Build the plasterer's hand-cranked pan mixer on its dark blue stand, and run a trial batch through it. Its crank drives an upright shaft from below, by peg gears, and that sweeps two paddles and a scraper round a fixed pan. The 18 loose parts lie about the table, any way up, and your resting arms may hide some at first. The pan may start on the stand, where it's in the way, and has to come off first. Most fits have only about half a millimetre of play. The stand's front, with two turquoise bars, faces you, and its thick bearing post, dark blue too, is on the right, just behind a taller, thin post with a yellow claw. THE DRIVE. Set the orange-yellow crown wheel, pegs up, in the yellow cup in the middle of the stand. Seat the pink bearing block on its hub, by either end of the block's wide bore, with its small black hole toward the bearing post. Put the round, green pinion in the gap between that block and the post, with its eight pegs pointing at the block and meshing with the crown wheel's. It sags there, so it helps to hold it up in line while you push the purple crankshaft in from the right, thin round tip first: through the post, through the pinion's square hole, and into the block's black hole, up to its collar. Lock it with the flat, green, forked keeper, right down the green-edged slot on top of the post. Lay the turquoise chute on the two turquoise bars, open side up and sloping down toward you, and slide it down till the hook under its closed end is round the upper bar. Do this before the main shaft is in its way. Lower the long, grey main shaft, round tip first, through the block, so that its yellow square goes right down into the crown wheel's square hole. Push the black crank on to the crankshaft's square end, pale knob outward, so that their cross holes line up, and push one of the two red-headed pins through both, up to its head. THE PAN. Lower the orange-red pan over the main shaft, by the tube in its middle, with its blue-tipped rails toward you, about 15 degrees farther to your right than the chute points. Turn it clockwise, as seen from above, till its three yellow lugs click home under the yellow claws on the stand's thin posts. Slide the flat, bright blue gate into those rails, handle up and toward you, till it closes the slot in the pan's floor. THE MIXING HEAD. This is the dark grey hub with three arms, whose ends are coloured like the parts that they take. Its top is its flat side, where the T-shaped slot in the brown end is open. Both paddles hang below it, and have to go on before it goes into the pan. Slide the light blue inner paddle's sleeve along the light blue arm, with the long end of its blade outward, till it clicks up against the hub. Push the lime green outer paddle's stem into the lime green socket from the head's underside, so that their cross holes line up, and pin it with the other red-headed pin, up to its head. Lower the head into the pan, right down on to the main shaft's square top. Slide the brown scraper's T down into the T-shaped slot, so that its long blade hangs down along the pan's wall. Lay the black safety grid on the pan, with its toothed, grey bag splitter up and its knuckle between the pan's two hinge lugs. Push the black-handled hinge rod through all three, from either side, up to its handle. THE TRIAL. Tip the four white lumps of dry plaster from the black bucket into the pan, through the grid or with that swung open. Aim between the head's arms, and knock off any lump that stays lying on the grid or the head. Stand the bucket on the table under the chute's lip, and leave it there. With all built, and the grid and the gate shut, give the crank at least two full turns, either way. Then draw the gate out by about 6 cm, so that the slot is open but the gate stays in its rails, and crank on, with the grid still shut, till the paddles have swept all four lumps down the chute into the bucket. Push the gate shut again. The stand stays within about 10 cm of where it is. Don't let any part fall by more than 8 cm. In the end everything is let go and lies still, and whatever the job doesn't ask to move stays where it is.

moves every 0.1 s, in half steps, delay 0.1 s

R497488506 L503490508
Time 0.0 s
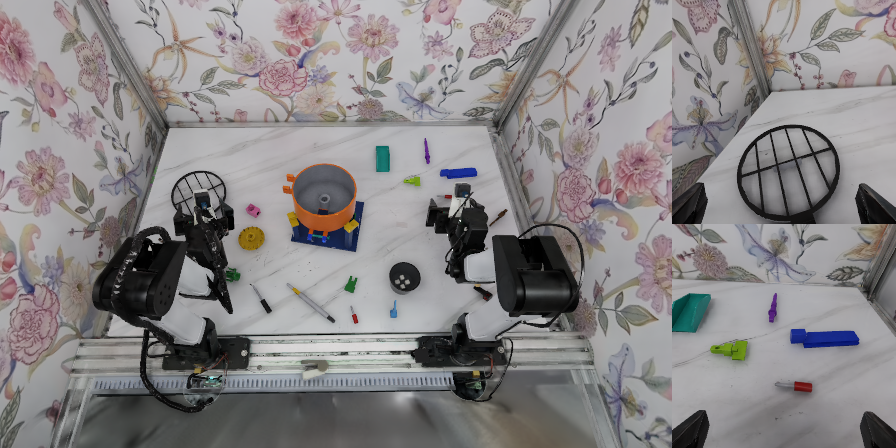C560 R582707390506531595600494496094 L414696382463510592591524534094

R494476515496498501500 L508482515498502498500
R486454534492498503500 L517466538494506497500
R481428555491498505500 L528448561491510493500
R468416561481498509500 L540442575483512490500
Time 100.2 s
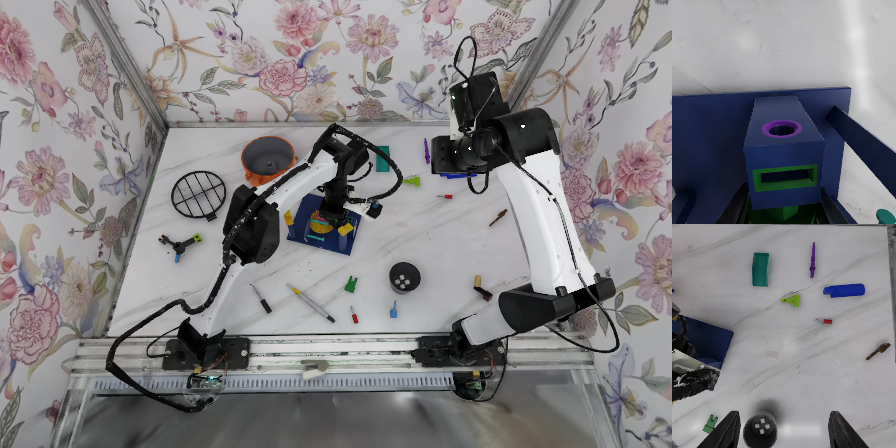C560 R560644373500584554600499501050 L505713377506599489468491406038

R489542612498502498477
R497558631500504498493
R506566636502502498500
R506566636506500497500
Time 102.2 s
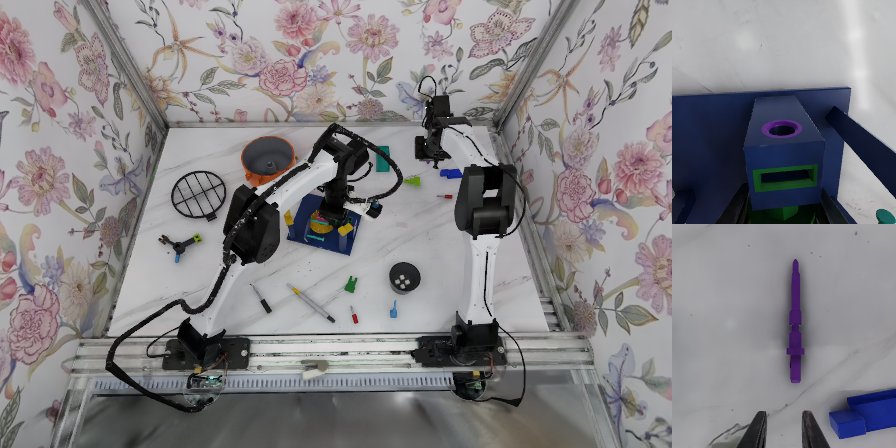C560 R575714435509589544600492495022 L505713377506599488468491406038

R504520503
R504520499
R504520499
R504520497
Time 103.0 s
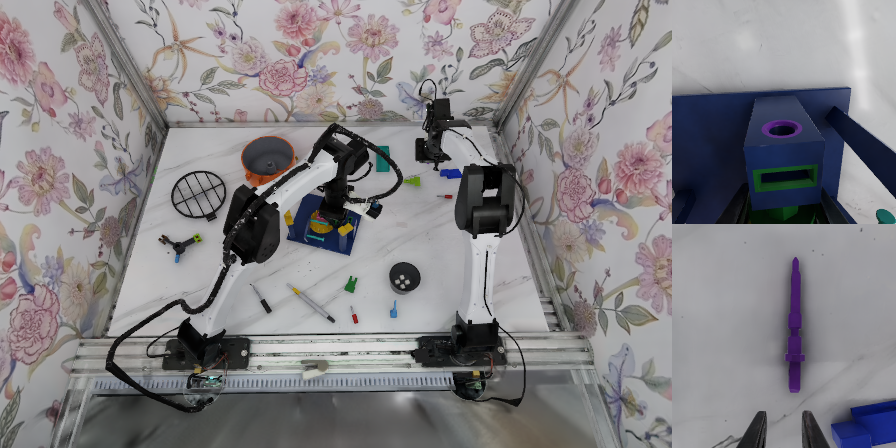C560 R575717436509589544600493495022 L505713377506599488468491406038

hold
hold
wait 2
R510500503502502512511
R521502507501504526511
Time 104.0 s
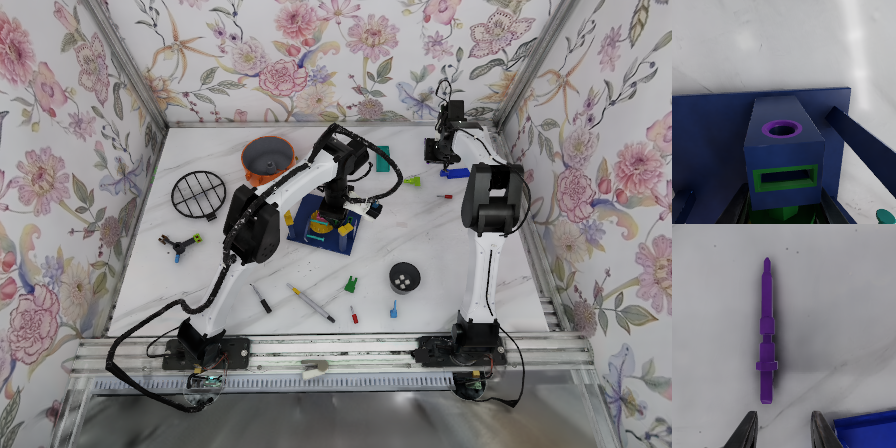C560 R581720437502590544600501492033 L505713377506599488468491406038

R482524529505500505500
R482508531506500503500
R484492528508500503500
R485492522506500503500
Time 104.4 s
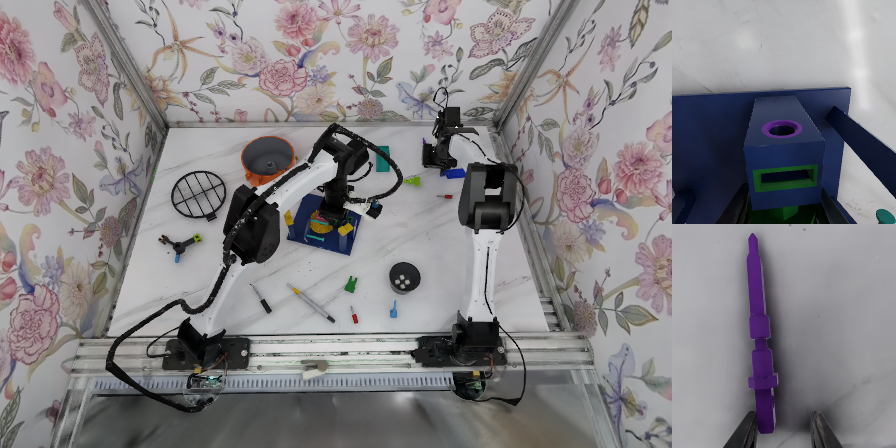C560 R581727439501590543600503492033 L505713377506599488468491406038

R484492514
R483492512
R485492512
R485492510
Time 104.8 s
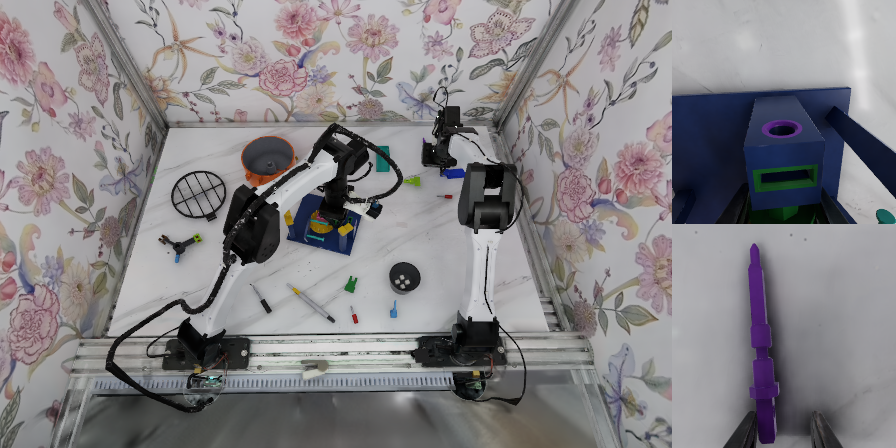C560 R581727440501590544600503493033 L505713377506599488468491406038

R485492508
R489492506
R495494505
R500496502
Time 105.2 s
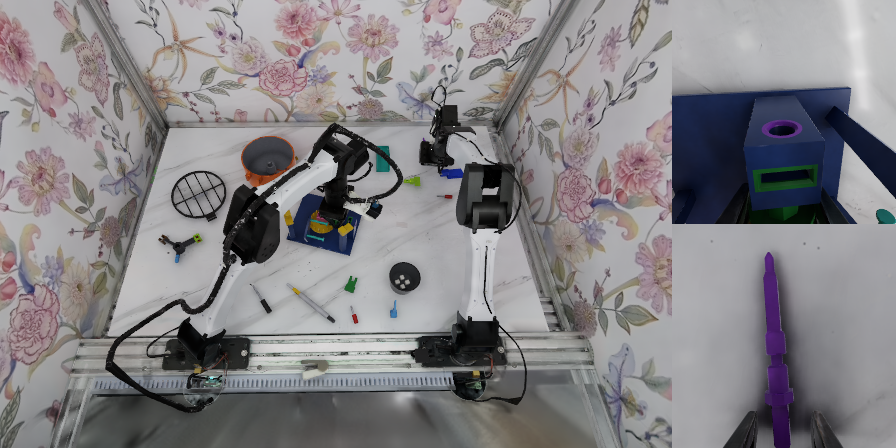C560 R578726441500589545600504493033 L505713377506599488468491406038

R504498499
R504500499
hold
R504498499
R504498499
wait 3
R500500498500500500466
R500500498500500500466
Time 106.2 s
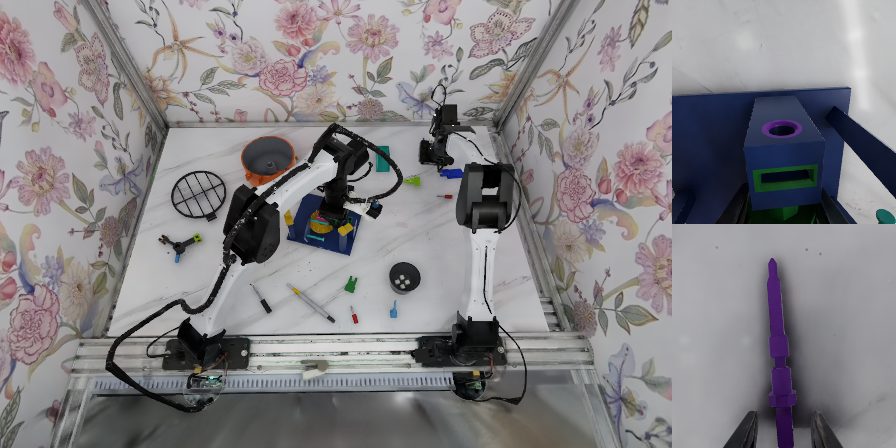C560 R578726441499589545600504493033 L505713377506599488468491406038

R500500498500500500487
R500502498500500500492
R500500498500500500492
R500500498500500500492
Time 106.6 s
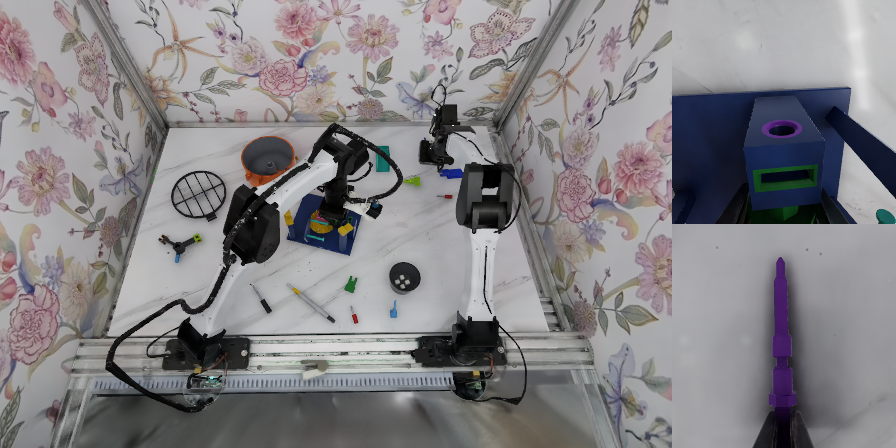C560 R578726441499589545600504493009 L505713377506599488468491406038

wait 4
R500482498
R500462498
R510438485498494498492
R521412473497488496492
R530392436497470492492
R540374406496454488492
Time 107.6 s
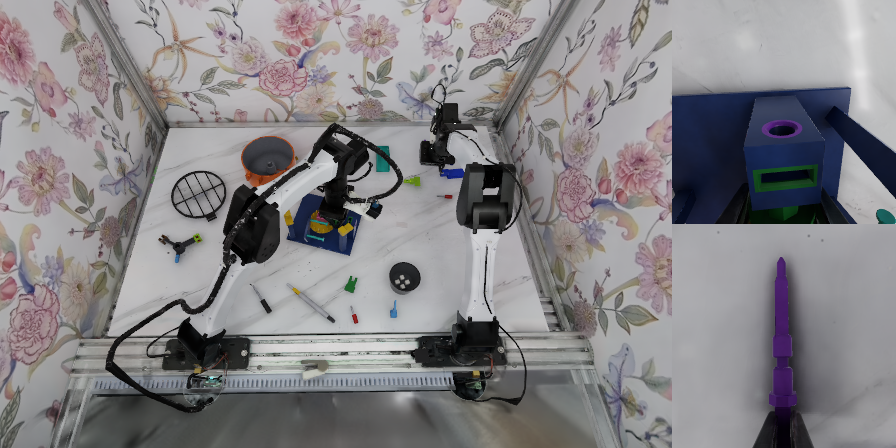C560 R579723438499591542600504496009 L505713377506599488468491406038

R545382371496440486492
R541406355496432486492
R527444341496426488492
R517470336497422490492
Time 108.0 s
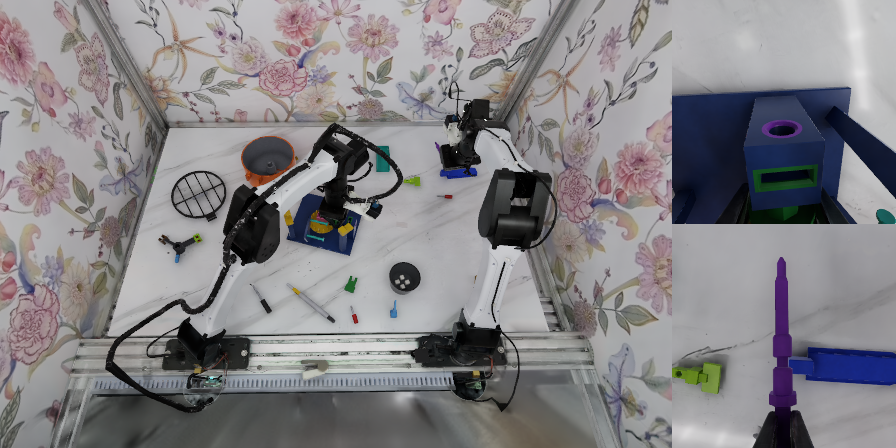C560 R586708422495592539599499516009 L505713377506599488468491406038

R505488336499422494492
R495494339505424495492
R483508343510426499492
R476518350514426498492
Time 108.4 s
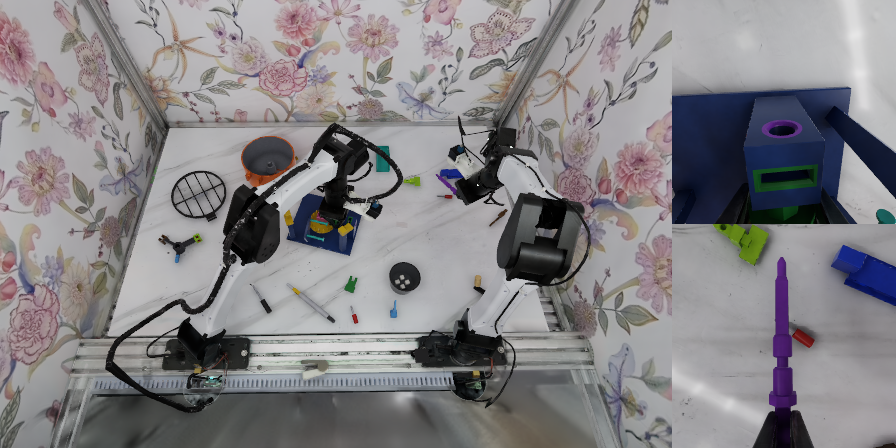C560 R590708390484594531586498550009 L505713377506599488468491406038

R473530368516432500492
R468538381518436502492
R469542405518446502492
R472542425517454504492
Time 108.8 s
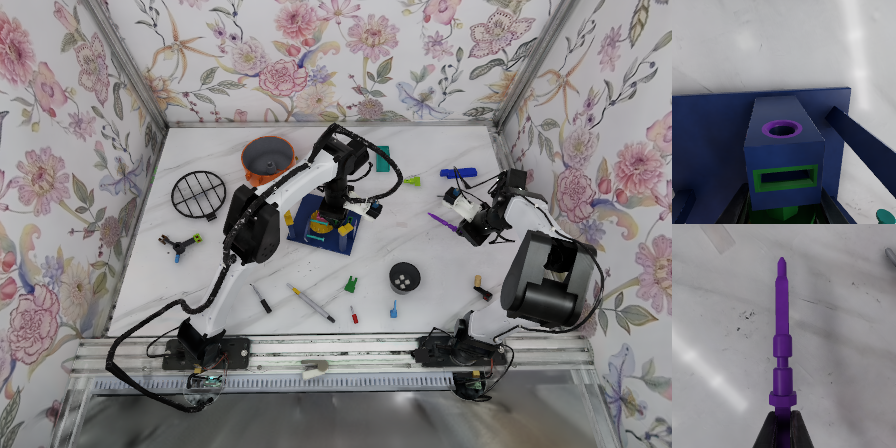C560 R587715366475593528568496573009 L505713377506599488468491406038

R478534456515466504492
R483528476512476502492
R487514492510484503492
R492502499508490503492
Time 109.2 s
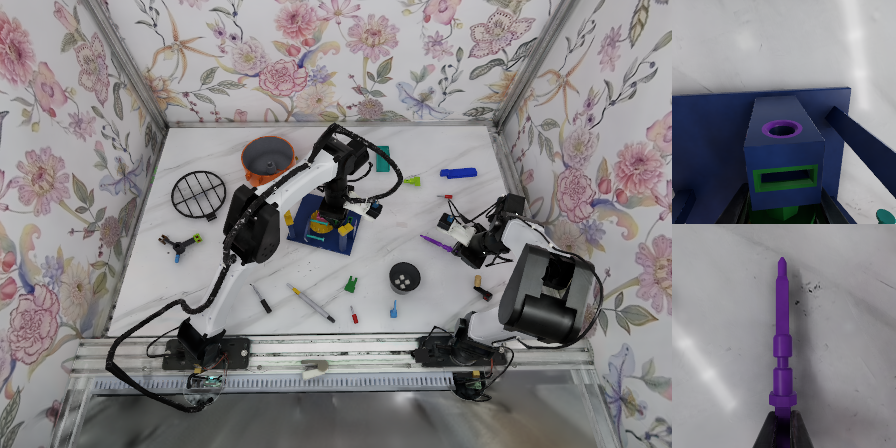C560 R585722357471592528557493582008 L505713377506599488468491406038

R492492503507492505492
R494492499503494506492
R491494495501496506492
R491494495501498506492
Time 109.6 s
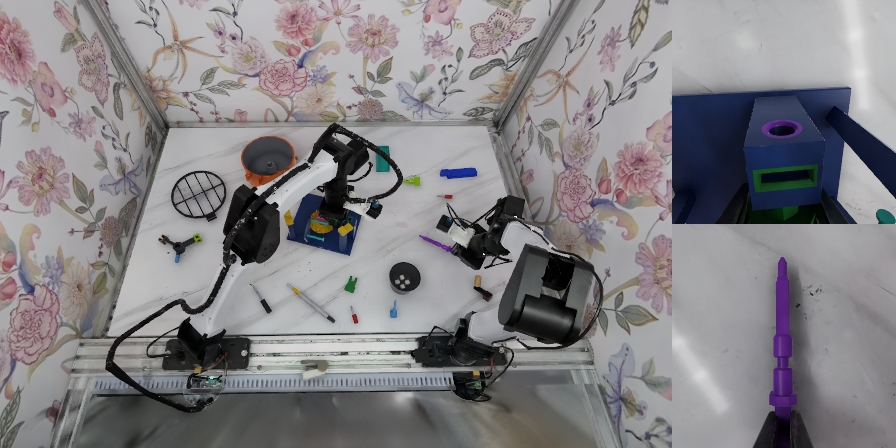C560 R585722358470591530554490583008 L505713377506599488468491406038

R493496495
R495496495
R495500493
R497500494
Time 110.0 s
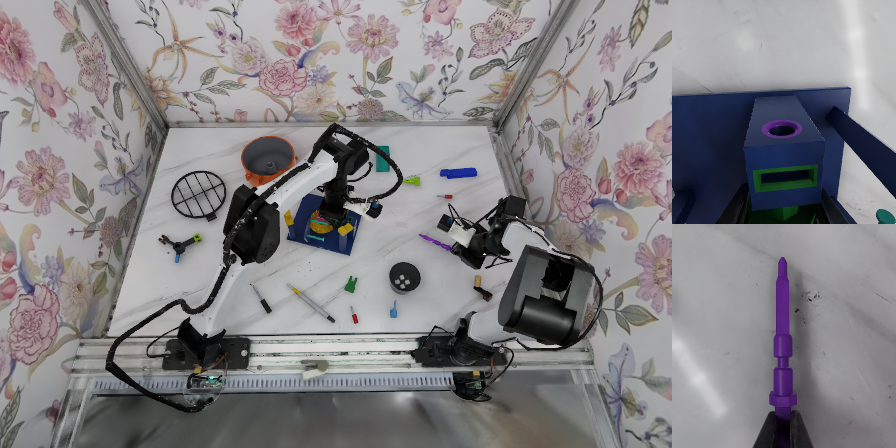C560 R584722358469590531554490584008 L505713377506599488468491406038

R497500496
hold
hold
hold
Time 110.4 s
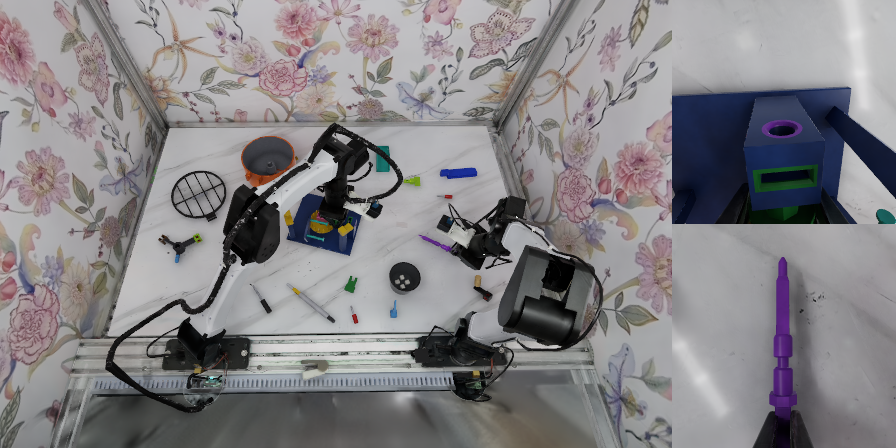C560 R584721358468590530554491584008 L505713377506599488468491406038

hold
R504506499498500500492
R506512499496502501492
R506512499
R508516499
R508520499494502503492
R506524499
R504526501
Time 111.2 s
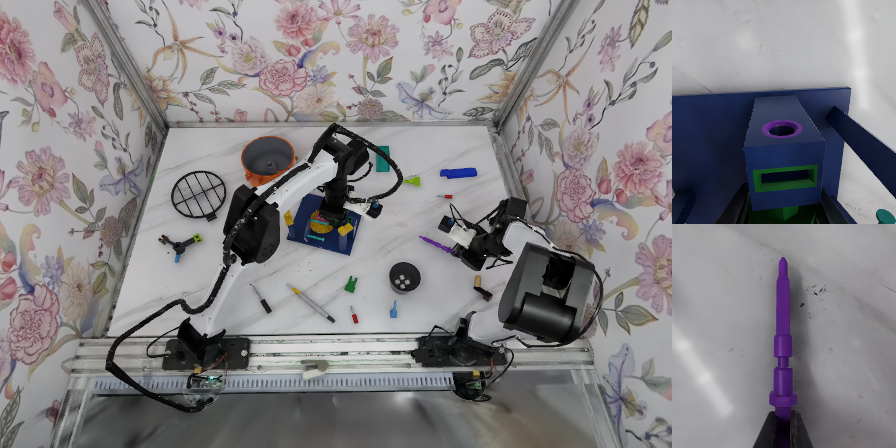C560 R584723357468590529555493583008 L505713377506599488468491406038

R503524504
R503524504
R503518504
R503514504
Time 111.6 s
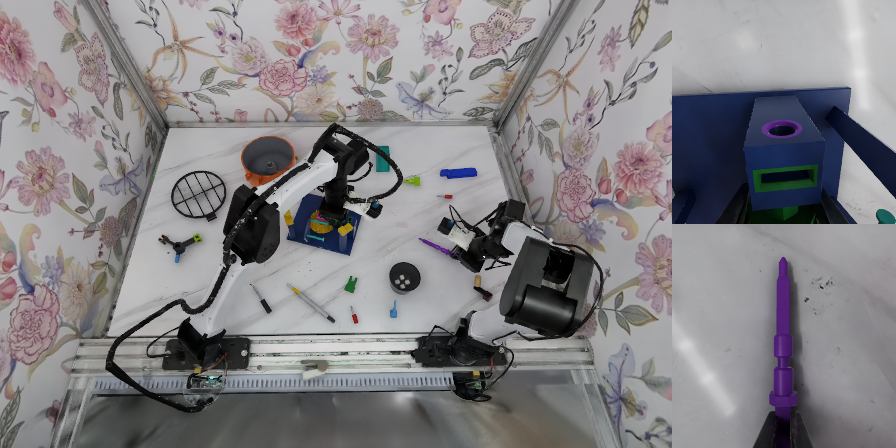C560 R584725357467590528555494583008 L505713377506599488468491406038

R504512501
R504512499
R504512499
R504512499
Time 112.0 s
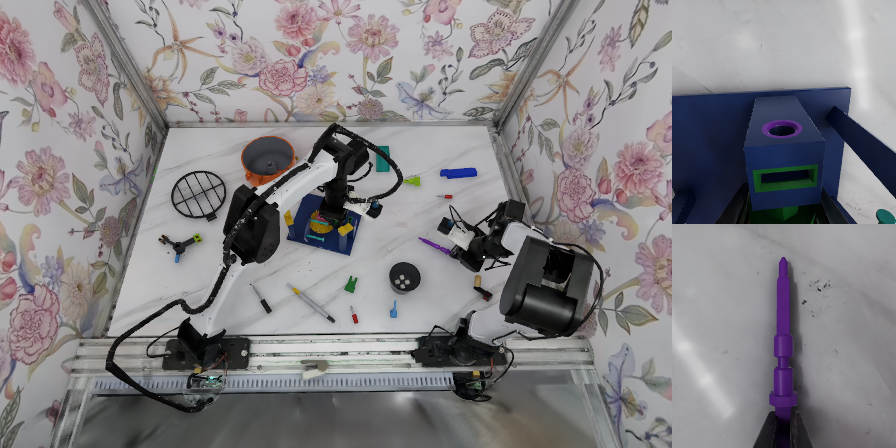C560 R584726357466590529555494583008 L505713377506599488468491406038

R504512497
R500500500500500500492
R500500500
hold
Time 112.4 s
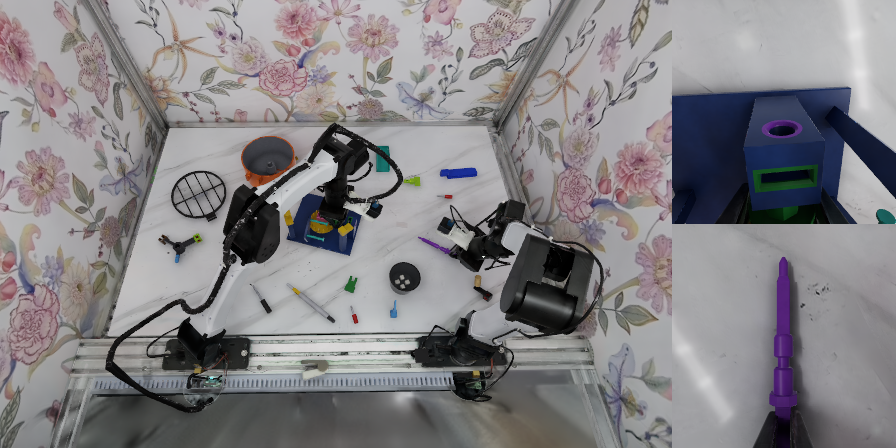C560 R584726358465589529555494583008 L505713377506599488468491406038

hold
R500500500500500500514
R500500500500500500509
R500500500500500500506
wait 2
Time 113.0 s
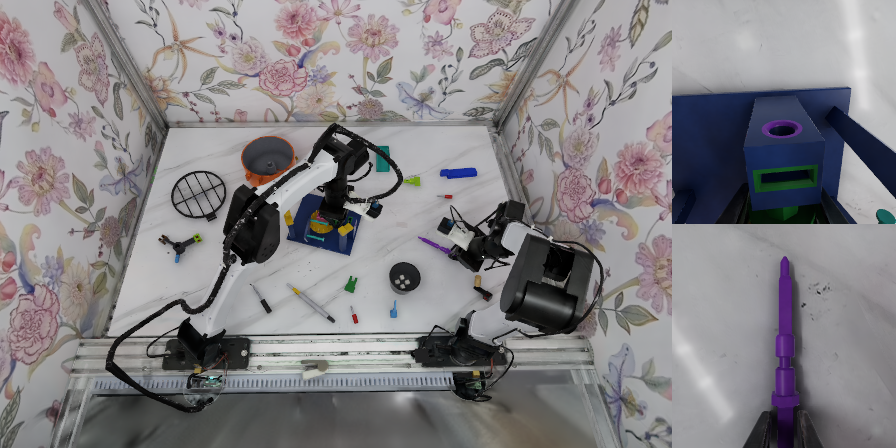C560 R584726358465589529555494583017 L505713377506599488468491406038

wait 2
R506486497
R509476493
R515460490
R517446490
R517442492
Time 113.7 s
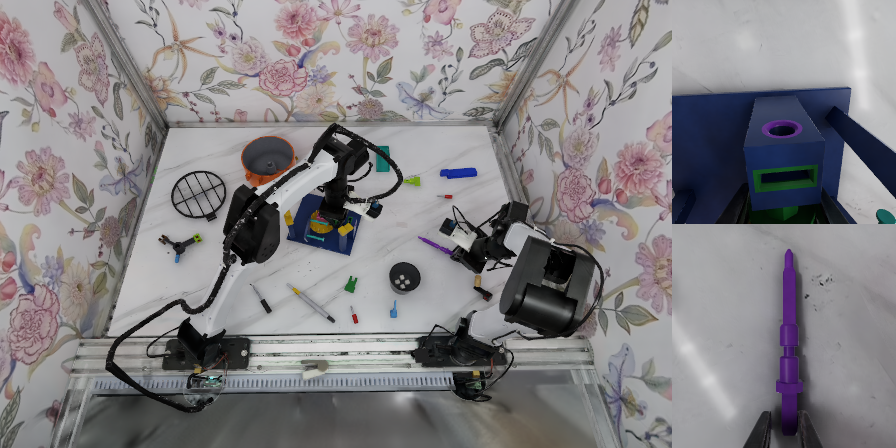C560 R585725356465589528556495583017 L505713377506599488468491406038

R515446490
R505462491
R499474494
R498482498
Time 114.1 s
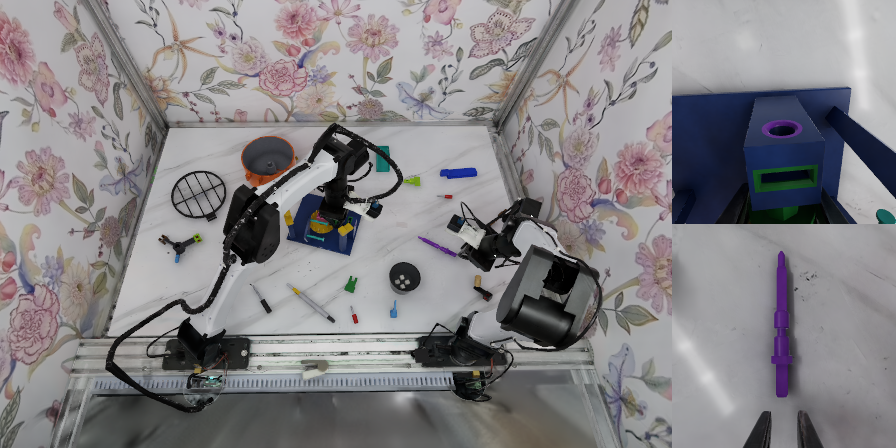C560 R588719355466589529556494583017 L505713377506599488468491406038

R498482502
R501482504
R501482506
R501484506
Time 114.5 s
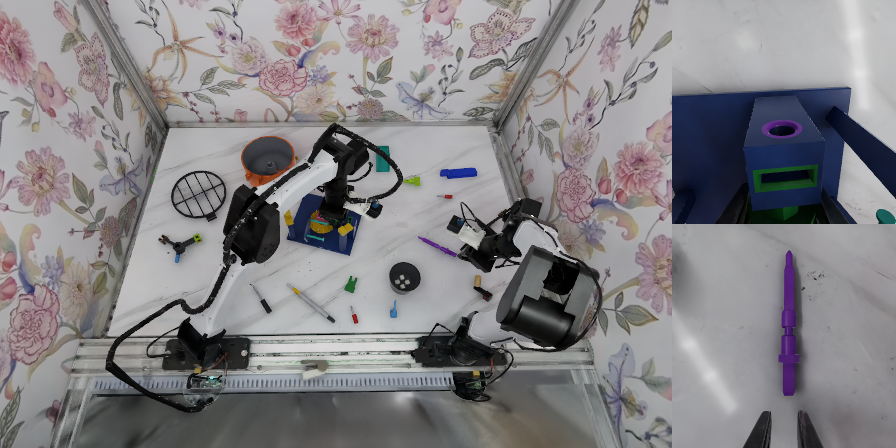C560 R588718354466590528555495583017 L505713377506599488468491406038

R499488506
R496494503
R496496503
R498498502
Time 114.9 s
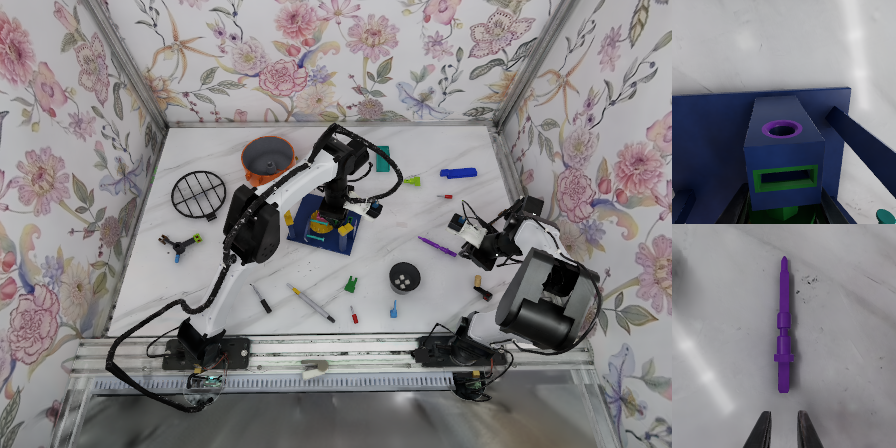C560 R588717355466589529555494583017 L505713377506599488468491406038

hold
hold
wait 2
R503488504492500499508
R505474507482500498508
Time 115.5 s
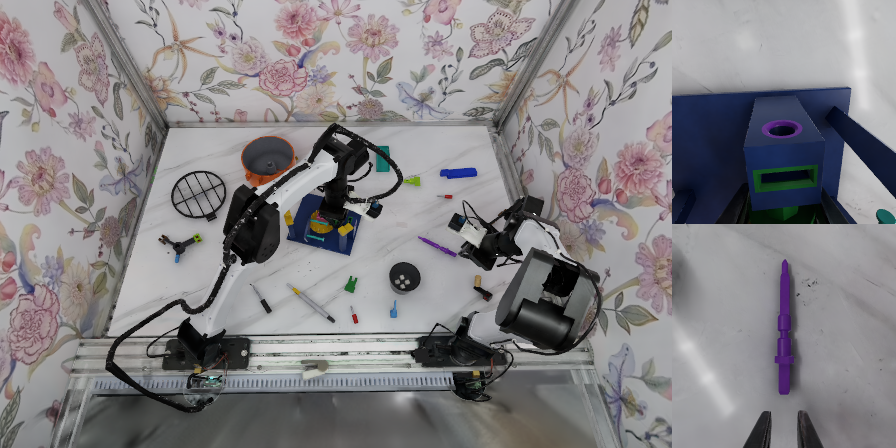C560 R588716355465589530555494583018 L505713377506599488468491406038

R493470521461498495505
R479482525438498490500
R458504522421498482500
R453518512414500473500
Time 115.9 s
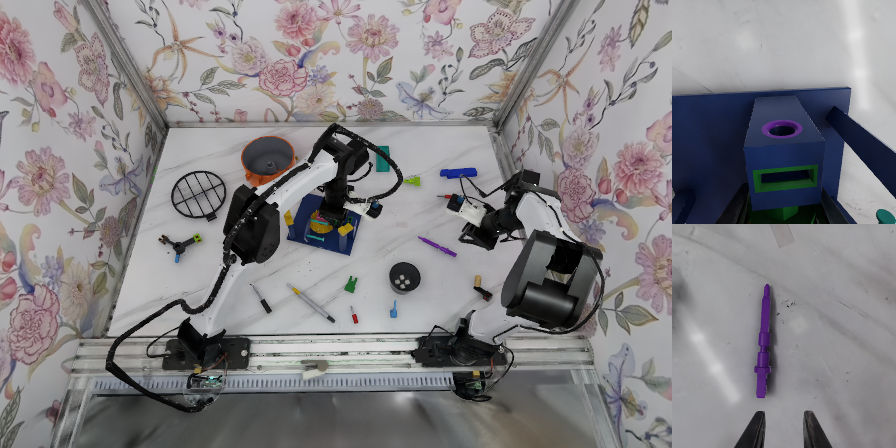C560 R586709364466592517551503586024 L505713377506599488468491406038

R457532496421502466500
R464538487430504461500
R480540470447506465500
R492538469460506471500
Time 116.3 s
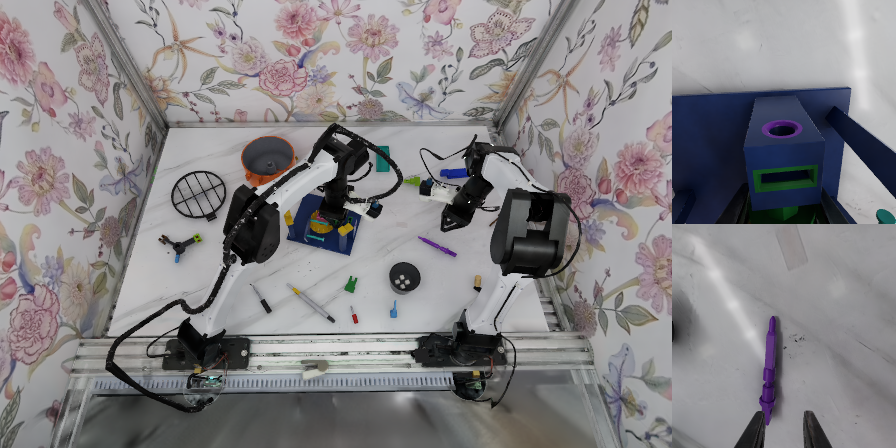C560 R577712371477596486549524584024 L505713377506599488468491406038

R504528467473504479500
R509518475480504485500
R512512480486502488500
R510510481487500490500
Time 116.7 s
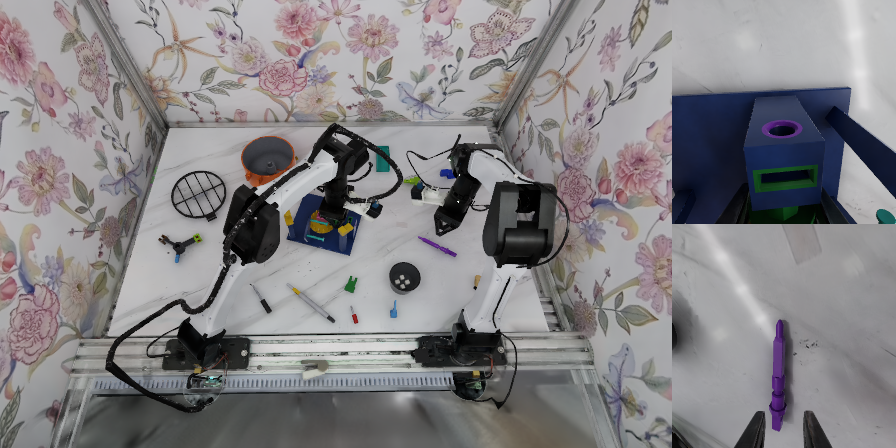C560 R575714369483596478552528581024 L505713377506599488468491406038

R510512481487500490500
R508512481487500492500
R506510483489500493500
R502506488493498495500
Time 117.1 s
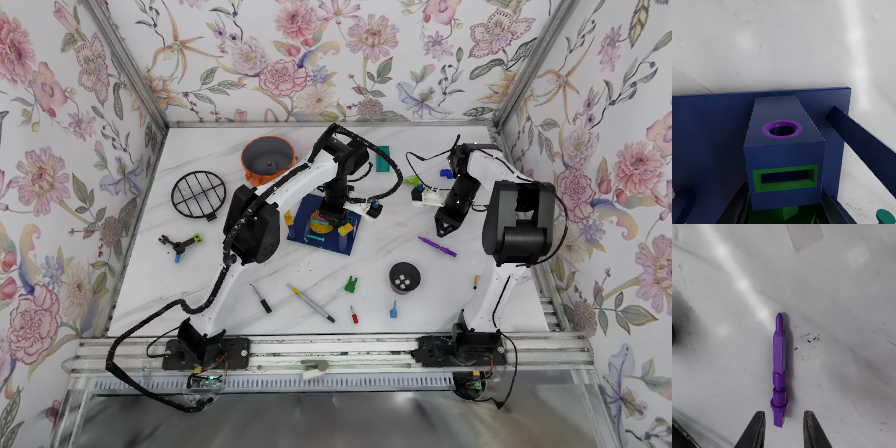C560 R576715368486596474553529579024 L505713377506599488468491406038

R501502492
R499502496
hold
hold
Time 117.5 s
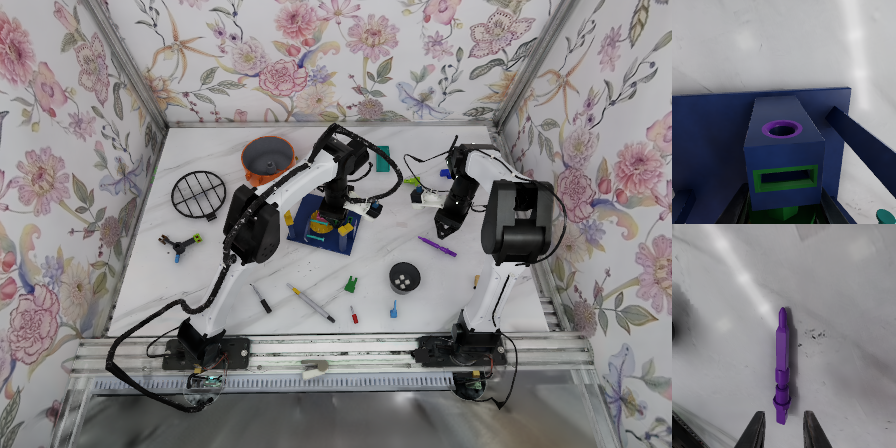C560 R577716367488595473553530579024 L505713377506599488468491406038

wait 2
R497514492494500503500
R494528489489502506500
R490540483489502506500
R487546479493500505500
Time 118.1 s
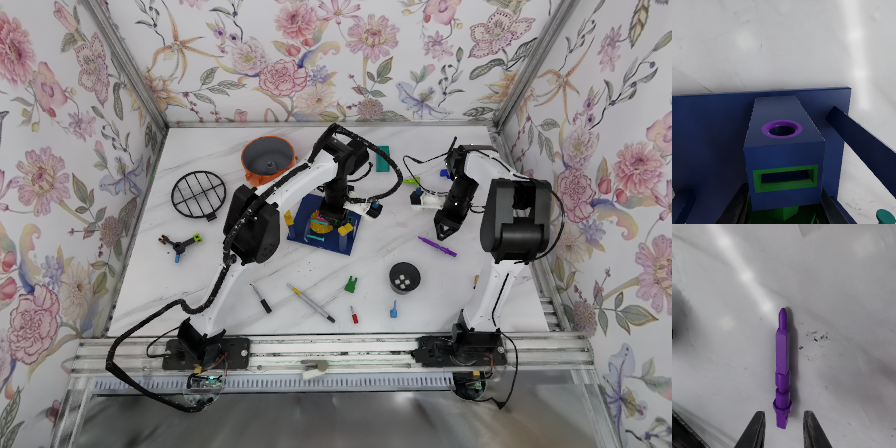C560 R577718366488594469553532578024 L505713377506599488468491406038

R486542484
R485538494503500506500
R488526504505502505500
R491518507505502505500
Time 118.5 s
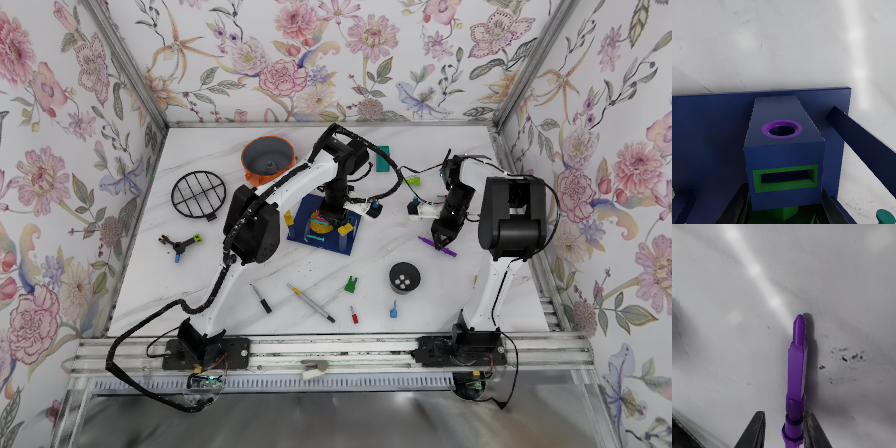C560 R576723362488593465553536577024 L505713377506599488468491406038

R491510507505502505500
R491508505504502503500
R492506503
R492506503
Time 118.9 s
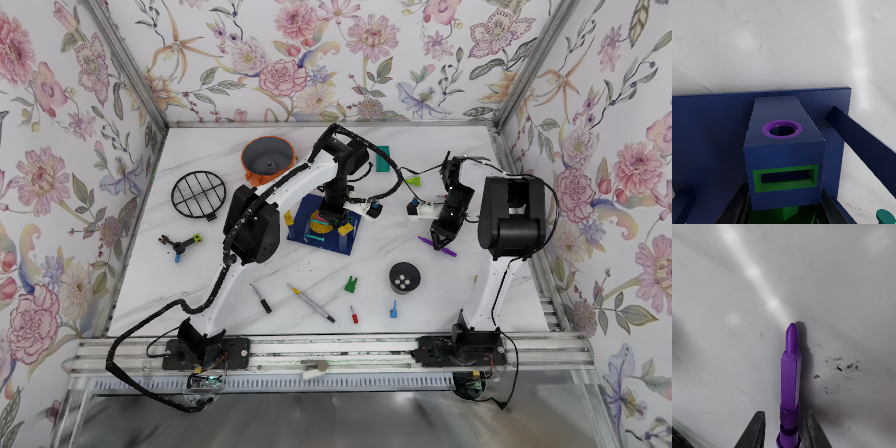C560 R575724363488593466553535577024 L505713377506599488468491406038

R494504503
R494502503
R496500503
hold
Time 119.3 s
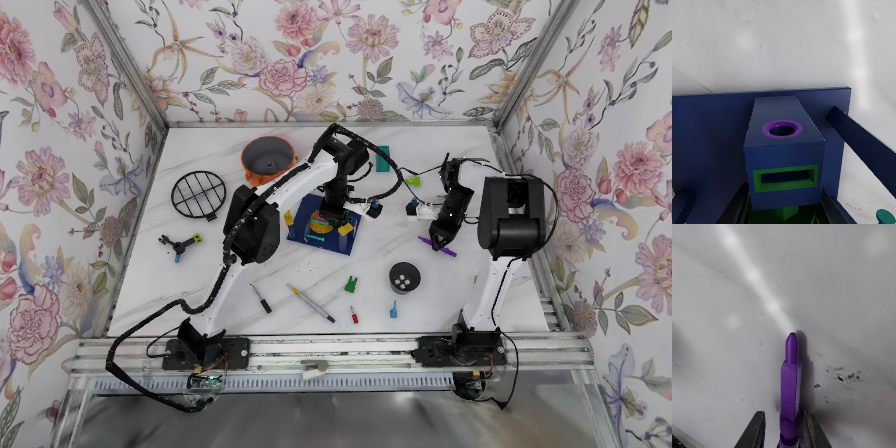C560 R575725363486593467553535577024 L505713377506599488468491406038

hold
R500498502500500502475
R500498502500500502475
R500498500500500500490
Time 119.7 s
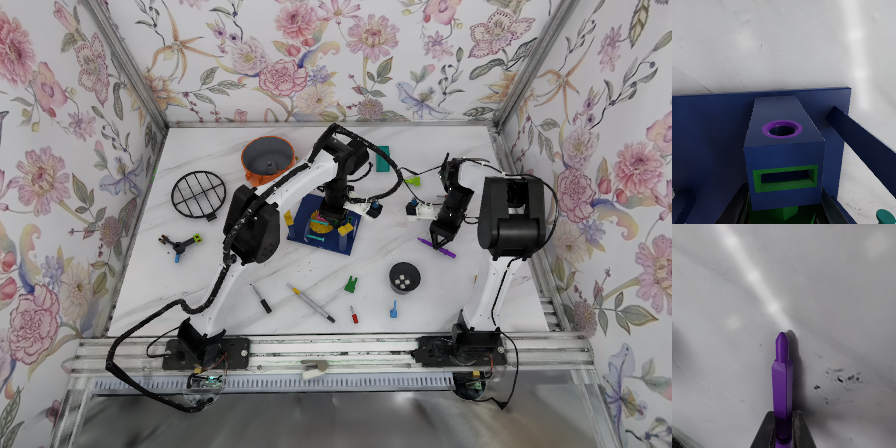C560 R574725363486593467553535577011 L505713377506599488468491406038

R500498500500500500490
R500498500500500500490
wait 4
R502482500
R502466500
R501448510505498495490
R502432518511498490490
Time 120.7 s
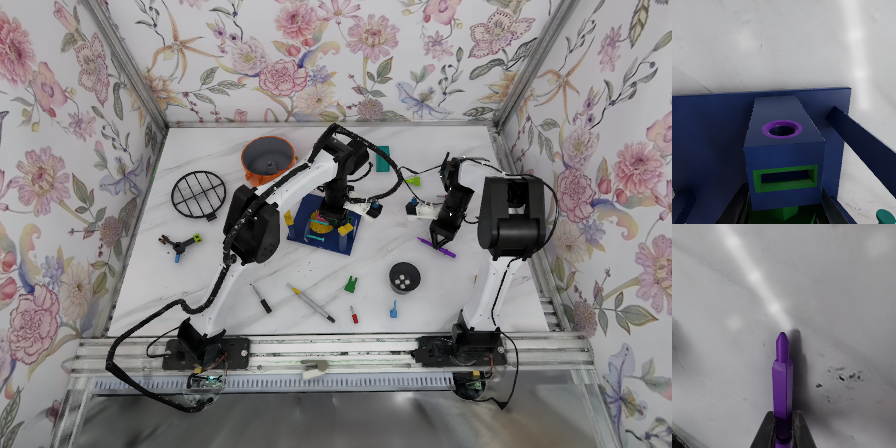C560 R574724363485593467553536577011 L505713377506599488468491406038

R494440543527494476490
R486454564539490463490
R471476589552492453490
R465488616566496451490
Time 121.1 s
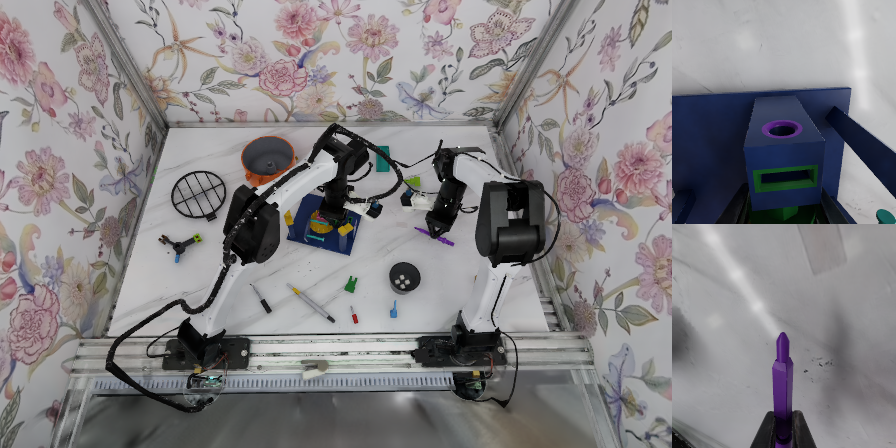C560 R571718369496597477551522583011 L505713377506599488468491406038

R462490626575502456490
R462488628580508463490
R467492613575512472490
R471496599568512479490
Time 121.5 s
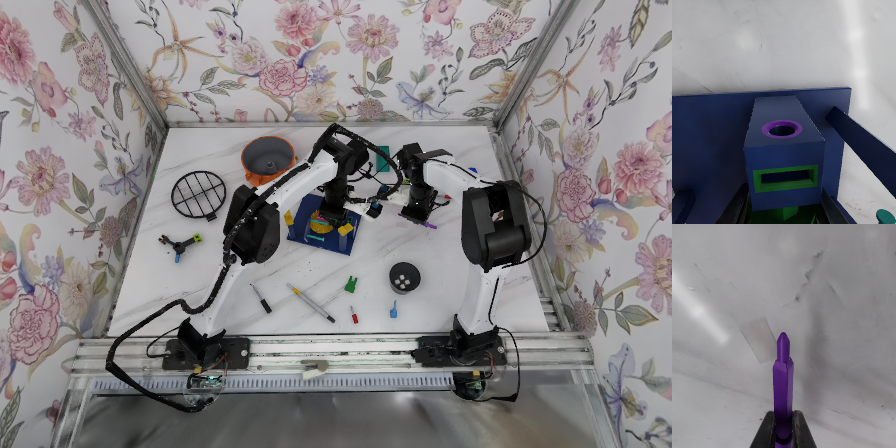C560 R561720382515599505547488588011 L505713377506599488468491406038

R484500579555512487490
R492504564543512492490
R502498548531510494490
R505494540524508495490
